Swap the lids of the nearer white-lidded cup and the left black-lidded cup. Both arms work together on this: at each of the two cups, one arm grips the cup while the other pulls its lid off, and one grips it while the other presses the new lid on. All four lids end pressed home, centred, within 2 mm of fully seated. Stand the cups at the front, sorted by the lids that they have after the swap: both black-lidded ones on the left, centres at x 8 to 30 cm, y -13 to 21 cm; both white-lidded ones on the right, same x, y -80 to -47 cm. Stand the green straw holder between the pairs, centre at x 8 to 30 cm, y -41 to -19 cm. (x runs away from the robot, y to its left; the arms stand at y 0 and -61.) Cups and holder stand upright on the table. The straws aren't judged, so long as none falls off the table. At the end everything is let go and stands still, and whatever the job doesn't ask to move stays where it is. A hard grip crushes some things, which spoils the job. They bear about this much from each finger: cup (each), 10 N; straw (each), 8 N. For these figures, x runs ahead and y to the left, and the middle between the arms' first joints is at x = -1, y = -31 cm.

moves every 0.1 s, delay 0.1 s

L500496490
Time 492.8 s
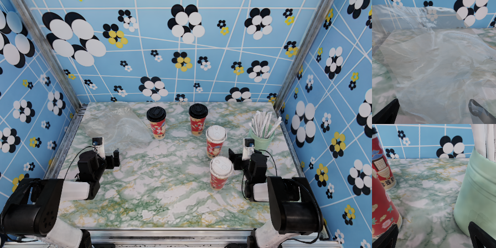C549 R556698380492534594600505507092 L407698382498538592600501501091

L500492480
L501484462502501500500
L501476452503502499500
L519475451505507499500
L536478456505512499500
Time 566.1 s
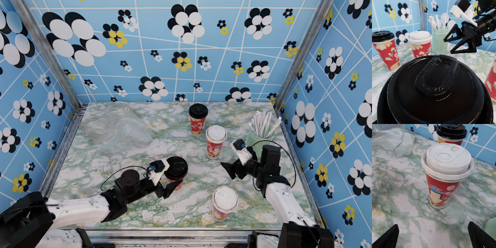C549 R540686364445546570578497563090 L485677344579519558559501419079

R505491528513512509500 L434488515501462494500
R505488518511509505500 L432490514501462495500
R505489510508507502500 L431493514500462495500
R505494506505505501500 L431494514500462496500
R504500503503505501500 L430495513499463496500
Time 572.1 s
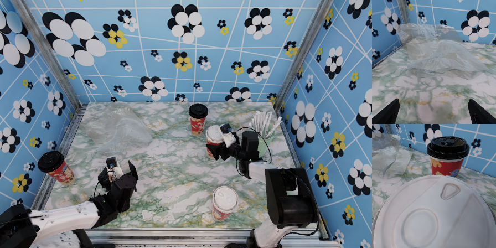C549 R528689387439536571576502564091 L429687358472526592596500529090

L581485551497536497500
L581484555497536497500
L580486555498537499500
L581487554498539499500
L581487552498539500500
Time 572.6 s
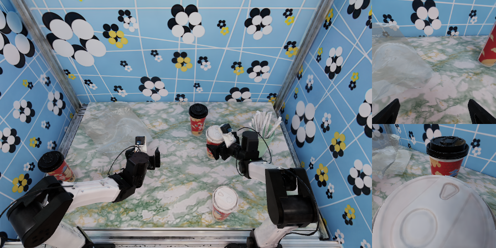C549 R528689387440536571577502564091 L457687379509536593600498491090

L581487550498539501500
L578490545497538503500
L573494541497537504500
L562499533496533505500
L554501527497530505500
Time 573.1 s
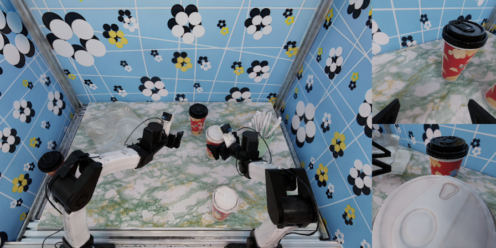C549 R528689387440536571577502564091 L488683404549540578586496448090

L542503517497525505500
L535503512498521505500
L521503504498514504500
L512502500500509502500
L505501497500505502500
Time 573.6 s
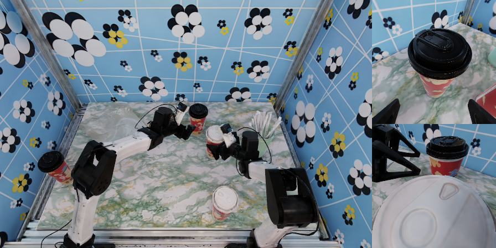C549 R528689387440536571577502564091 L499684410562545565573496432090

L504498499502504501500
L503497501502503500500
L504495502503502500500
L503495502
L502496503
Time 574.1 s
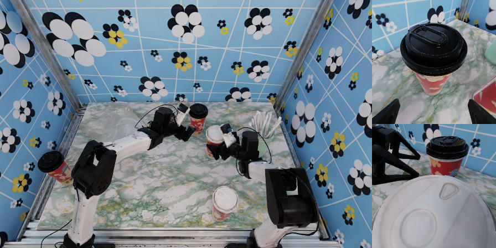C549 R528689387440536571577502564091 L499685409563546562571497430090

L502496502
L502497502
L501497501
L501498501
L501498500
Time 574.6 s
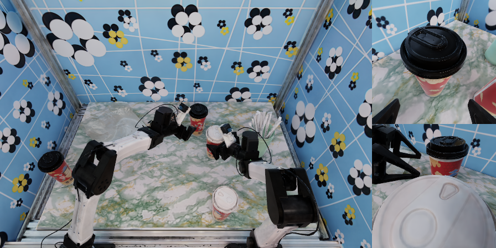C549 R528689387440536571577502564091 L500685410564546562571498429090

hold
hold
hold
hold
hold
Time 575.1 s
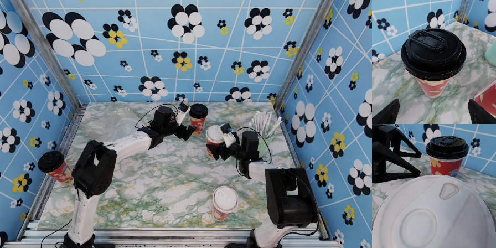C549 R528689387440536571577502564091 L500684410564545563571498429090

R500500500500500500495 L508503508501500499500
R500500500500500500495 L517504517502501498500
R500500500500500500494 L525506525504501497500
R500500500500500500494 L529507528504501497500
R501491500502500500494 L526506522503502497500
R501482499503500500494 L524503517503502498500
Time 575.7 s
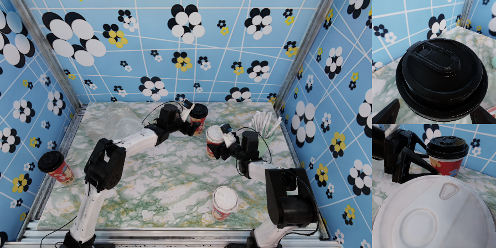C549 R528689387440536571577502564080 L507687420565539565570499429090

R511470488505502500495 L515501507
R520458478508505499500 L508501502
R539463461508509498500 L504503497
R556484449505513497500 L503503497
R568506446500515496500 L503503497
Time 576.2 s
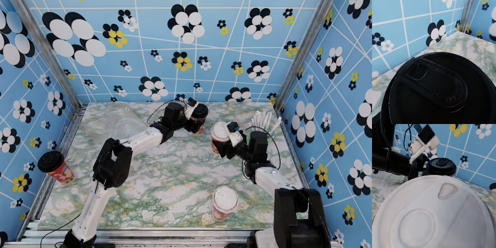C549 R535675380445529578581496559078 L510686423566537565570500429090

R570514450499514495500 L503503497
R570513455499512495500 L503503497
R568512457500510496500 L502504497
R561512459499507496500 L501504498
R552512461499505497500 L500504499
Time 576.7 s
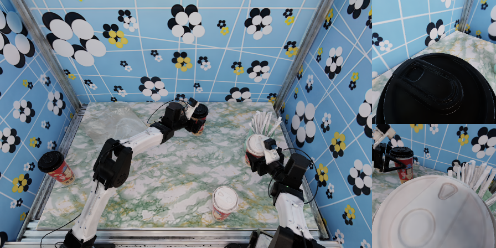C549 R569675364471529591594489534078 L511686422567537564570500428090

R536516468498501500500 L499503500
R525518475497499502500
R510520486496496505500
R500519492496496506500
R495513496497496505500
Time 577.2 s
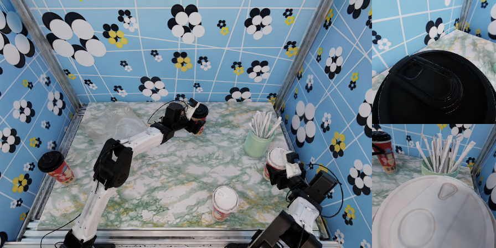C549 R586683354478534592596494526078 L511687422567538564569499428090

R495510496498497504500
R495509496498497504500
R495509497498497504500
R495509497498498505500
R496509497498498505500
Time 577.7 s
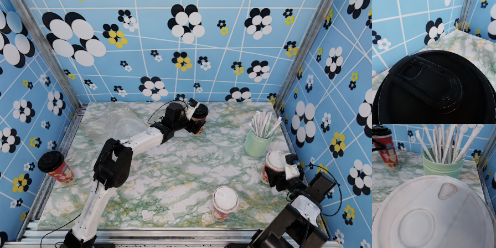C549 R585687354475536590596499527078 L511687422567538564569499428090

R496506496499498504500
R496503496500498503500
R495502496
R495502496
R496502496
R495502496
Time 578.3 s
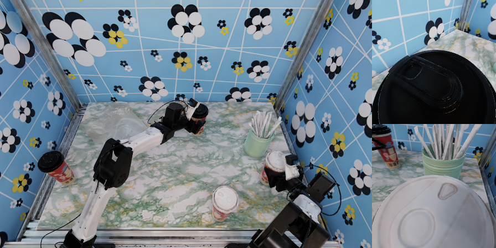C549 R585689354474537589596501528078 L511687422567538564569499428090

R496502496
R496502497
R497503498
R498503498
R498502499
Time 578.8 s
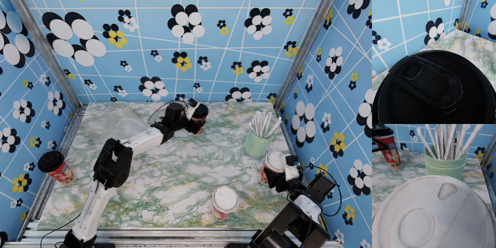C549 R584689354472536589596502529078 L511687422567538564569499428090

hold
hold
hold
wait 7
R501502499499501500513 L500500500500500500495
R501501499499501500513 L500500500500500500495
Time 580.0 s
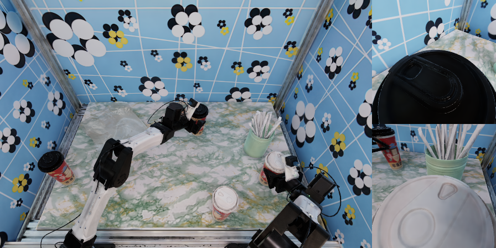C549 R584689353472536589596502529080 L511687422567538564569499428089

R501500500500501500509 L500500500500500500494
R502497502 L500500500500500500494
R503496502 L500499500500500499494
R503496502 L500500500500500500494
R503496502 L501500500500500500495
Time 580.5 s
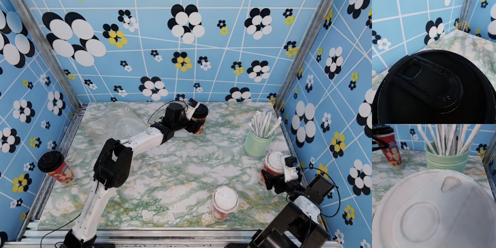C549 R584690353472537589596505529090 L511687422567538564569499428079

R502497502
R502497501
R501498501
R505498488503506496500 L499490500501500499500
R509499474505513493500 L499481500
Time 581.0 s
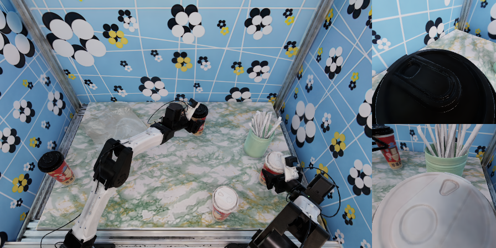C549 R584689353473536589596502528090 L511687422567538564569499428078

R514499459506520490500 L489469488503500498500
R517497453506524488500 L480457476504500498500
R509475460498521491500 L463458456505501499500
R497457467490517497500 L453459445507501498500
R484441481481512505500 L446461442510501497500
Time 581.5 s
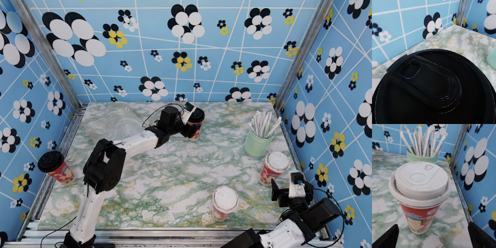C549 R590682338505529595599483500090 L504687412566542562569499427078

R477438488475510512500 L445462444512501496500
R474457510467510520500 L445464447513501496500
R476473527462513523500 L445467447513502496500
R488496547461517521495 L443469448512502497500
R503510557462523515495 L442472449512502497500
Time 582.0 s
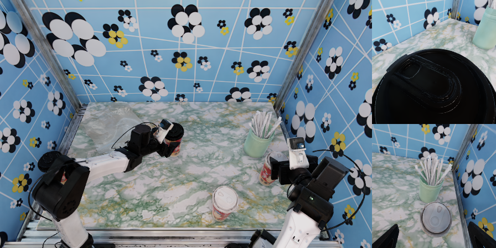C549 R577650345502551586599488505090 L480684386566540564569503427078

R512517559466525510494 L441475449511503498500
R513513560472523506494 L440480449510504499500
R510507552478519504494 L439484449509504499500
R506501544483515502494 L439490448507505501500
R503501531486512502494 L444497448504506501500
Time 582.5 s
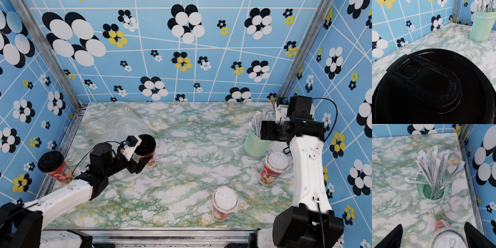C549 R577654377507581558599501487078 L449677365565531570571510430078

R502505523487509502494 L449502449502507502500
R501507508489506502494 L464513455497509501500
R501506500492504501494 L475523459492510500500
R500506495494502500494 L493530469488510498500
R500504496496501499494 L503531477486509497500
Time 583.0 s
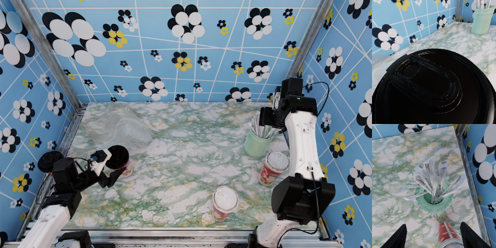C549 R578654383509586550598501480069 L430677354564531571571513431078

R500503499497500499494 L507523484489507497500
R500502500498500499494 L506517489492505498500
R500502500498500499494 L505513491494503498500
R501503500498500500494 L504510492495503498500
R501503500499500500494 L504511493494502498500
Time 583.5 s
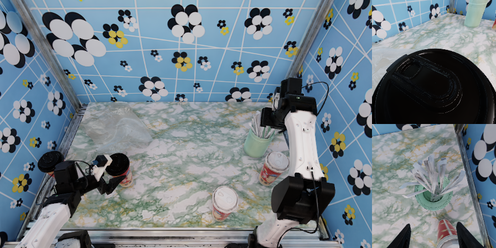C549 R578654382509587548598500480058 L431685350567537564568504426078

R501501500500500500494 L503511494494502498500
R500500500500500500494 L504508494495502498500
R500500500500500500494 L503505494497502498500
R500500500500500500494 L503502494498502498500
R500500500500500500494 L503502494498502499500
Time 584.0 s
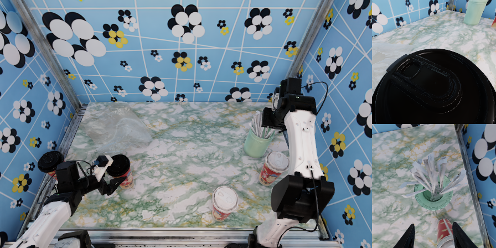C549 R578655382509588547598500480047 L431688350568539562567500426078

R500500500500500500494 L503502493498502499500
R500500500500500500494 L503502493498502499500
R500500500500500500494 L503502494498501498500
R500500500500500500494 L502502495
R500500500500500500494 L502502496
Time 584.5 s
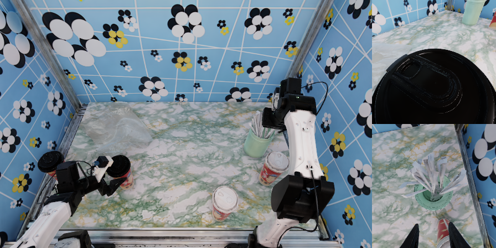C549 R578655382509588547598500480036 L431688349569539561566500425078

R500500500500500500495 L500502498
L500502499
L500502499
L500502499
L500502499
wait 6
R502503500500510502500 L500502500499500500513
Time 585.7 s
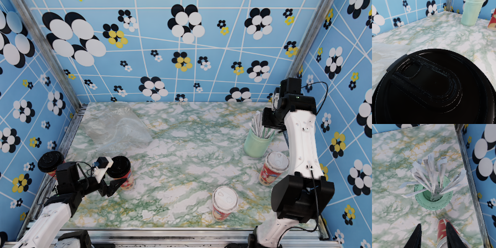C549 R578655382509588547598500480031 L432688349570538561566499425078

R504505500501520504500 L500502500499500500513
R506508500501528505500 L500500501500500501508
R507511500501532506500 L499494504503500502500
R508514500501535507500 L490497498501495501500
R509515500502536507500 L480502491498490501500
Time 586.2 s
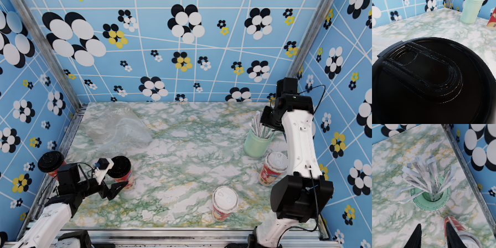C549 R579655382517588545590505457031 L432690347570540559566494425090

R510517500502537506500 L473502484499485501500
R510516500502538506500 L472504478500483501500
R510517500502538505500 L475505477504483502500
R510517498502538505500 L477505479507483504500
R510516497502538504500 L481506482507485504500
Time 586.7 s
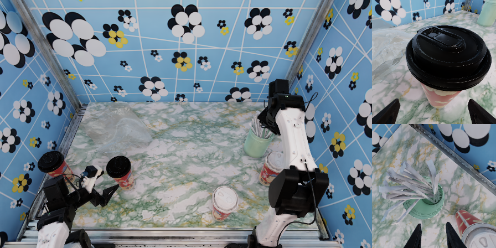C549 R581660384528589537563512424031 L422689341555537575581500441090

R510516496502538503500 L483504486506487504500
R510520496499535502500 L489505491502492502500
R509525495497531501500 L495505495500496501500
R507524494495522500500 L500504497
R505522493494513499500 L500502499
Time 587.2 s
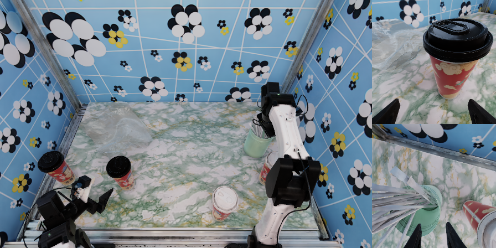C549 R584669384536590523528513405031 L416690337542534584588507453090

R503518494494507498500
R503517494493504498500
R502520494492502498500
R502523493491502499500
R502523492490501499500
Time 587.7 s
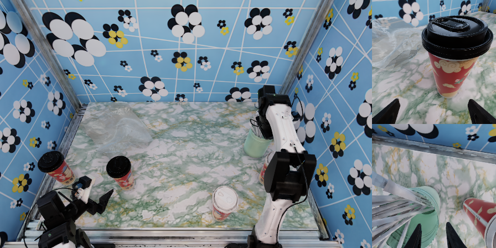C549 R584675384537592517520510402031 L416690336542534584588506453090

R502524492490501499500
R502525491490500499500
R502525490490500500500
R502519491492500500500
R502514493494500499500
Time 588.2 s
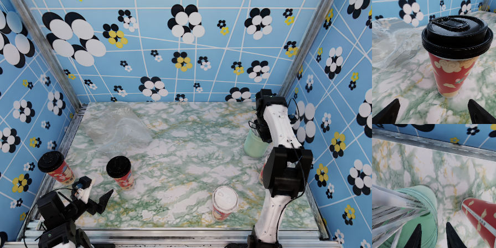C549 R584682384536593510520503402031 L416690336542534584588508453090

R502510493495500499500
R502509493495500499500
R502508493495500499500
R502508493495500499500
R502508493496500499500
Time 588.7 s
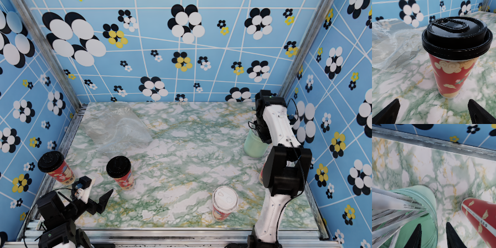C549 R584682384536593509520502402031 L416690337542533584588508453090

R502505494497500499500
R502502496
R502498499
R501498500
hold
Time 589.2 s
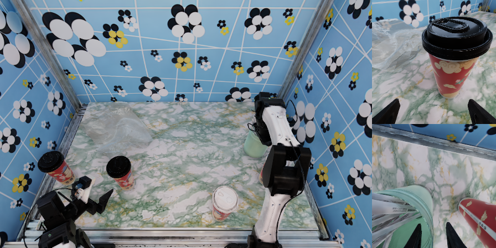C549 R585684382537593506520499402031 L416690337542533584588508453090

hold
hold
R500499500500500500495
R500499500500500500495
R500499500500500500494
R500499500500500500494
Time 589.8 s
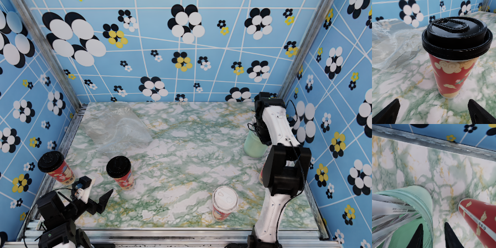C549 R585684382537593506519499402026 L416690337542533584588508453090

R500499500500500500494
R500499500500500500494
R500499500500500500494
R500499500500500500494
R500499500500500500494
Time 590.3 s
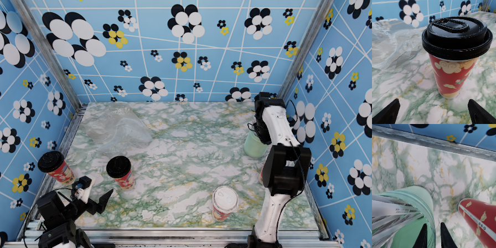C549 R585684382537593506519498402015 L416690337542533584588508453090

R500499501500500500495
R500499501500500500495
R500499500500500500495
R500500500500500500495
R500500501501500500495
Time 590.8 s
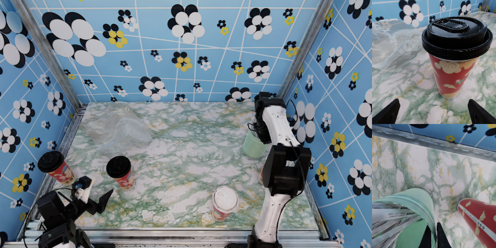C549 R585684382537593506520498402006 L416690337542533584588508453090

R500500501501500500495
R500500502501500500495
R499491501502500500507
R498482501503500500500
R483472495505495500500
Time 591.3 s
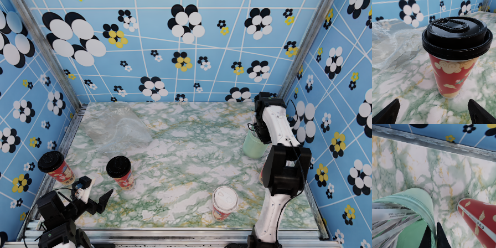C549 R585684382537593505519498402006 L416690337542533584588508453090

R468464489507489500500
R444470479507481500500
R428474470508476500500
R422483466507474501500
R423490469507474501500
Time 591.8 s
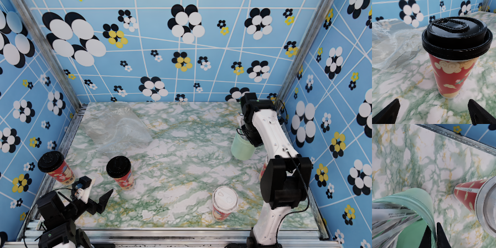C549 R566676374535593515539500408006 L416690337542533584588508453090

R425494473506474502500
R425495473506475503500
R425494473507475503500
R424494471507476504500
R425493471507477504500
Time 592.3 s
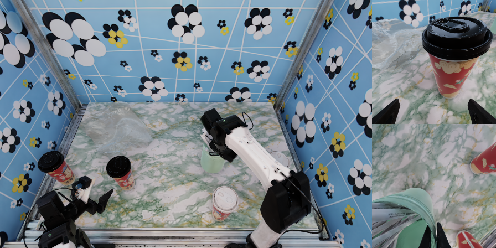C549 R530676359524593530575502434006 L416690337542533584588508453090

R426494471506478505500
R431494473506480505500
R435494476505481505500
R444499484504485504500
R451503489503488502500
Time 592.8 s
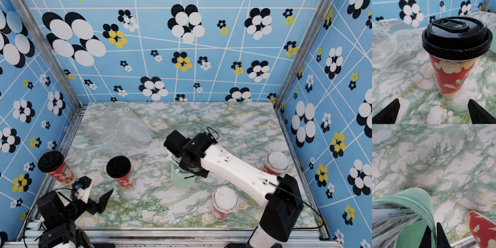C549 R504676347512592537592504460006 L416690337542533584588508453090

R468509496501494500500
R481511500500497499500
R491509504501500499500
R494505504501501500500
R496504505
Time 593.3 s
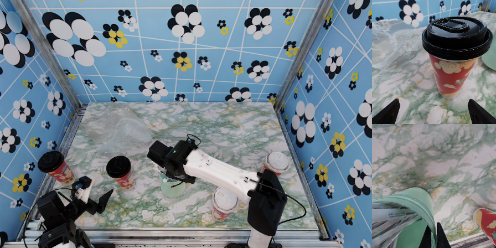C549 R495682343512593535595499469006 L416690337542533584588508453090

R496505505501501501500
R497506504501501501500
R497508503500501500500
R498506502
R498504502
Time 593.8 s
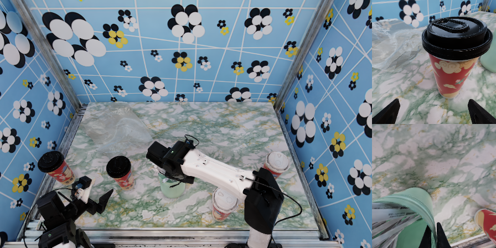C549 R494684344514593534595497469006 L416690337542533584588508453090

R498502502
R498502502
R498502502
R498502502
R498502502
R498502501
R498502501
R498502501
R498502501
R498502501
R499502501
R499502501501501501524
R499502501501501501524
R501500499500500499515
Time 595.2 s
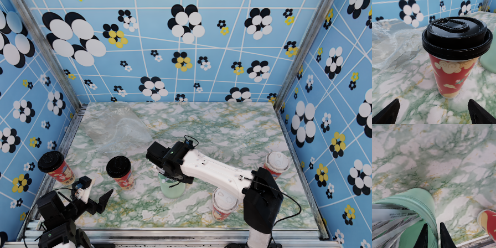C549 R493685345512593535595500468022 L416690337542533584588508453090

R504498498
R505498497498500497500
R505498497498500497500
R503484498502500500500
R501469499506500504500
